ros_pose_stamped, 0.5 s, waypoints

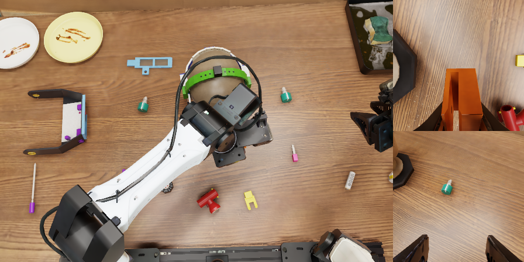R 296 -320 220, 69 33 -64, 43 -90 -1, 47. L 251 -34 146, 11 -25 -96, -97 -24 -5, 21. Camera 36 34 888, 33 1 -94, -3 -100 -3
right_pose: {position: {x: 0.2962, y: -0.3198, z: 0.2203}, orientation: {x: -0.885, y: -0.197, z: -0.410, w: 0.098}}
right_gripper: {position: 0.0469}
left_pose: {position: {x: 0.2509, y: -0.0335, z: 0.1463}, orientation: {x: 0.778, y: -0.613, z: 0.123, w: 0.065}}
left_gripper: {position: 0.0213}

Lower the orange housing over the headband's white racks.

right_pose: {position: {x: 0.3150, y: -0.2631, z: 0.2496}, orientation: {x: -0.877, y: -0.149, z: -0.395, w: 0.231}}
right_gripper: {position: 0.0471}
left_pose: {position: {x: 0.2540, y: -0.0357, z: 0.1780}, orientation: {x: 0.796, y: -0.525, z: 0.236, w: 0.190}}
left_gripper: {position: 0.0005}
